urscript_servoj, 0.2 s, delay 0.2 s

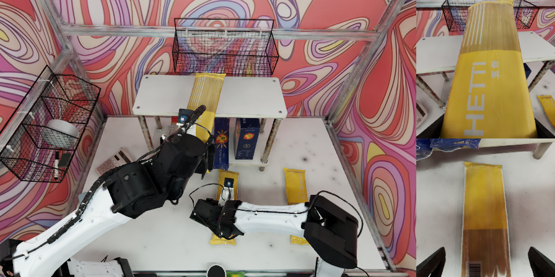R joints 67 105 65 -38 41 72, 242 -20 74, 67 -12 -74, -17 -99 0, 93. L joints -58 72 89 -46 -42 -21, 268 82 409, 90 -20 -38, -21 -98 1, 80. Camera -115 51 891, 63 -1 -78, 0 -100 1
servoj([1.1672, 1.8403, 1.1380, -0.6648, 0.7179, 1.2480]) # right
rq_move(1) # right
servoj([-1.0165, 1.2624, 1.5571, -0.8106, -0.7280, -0.3670]) # left
rq_move(38) # left

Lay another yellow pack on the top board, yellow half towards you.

servoj([1.1672, 1.8403, 1.1371, -0.6651, 0.7180, 1.2480]) # right
rq_move(0) # right
servoj([-1.0105, 1.2811, 1.5689, -0.7709, -0.9085, -0.3925]) # left
rq_move(92) # left
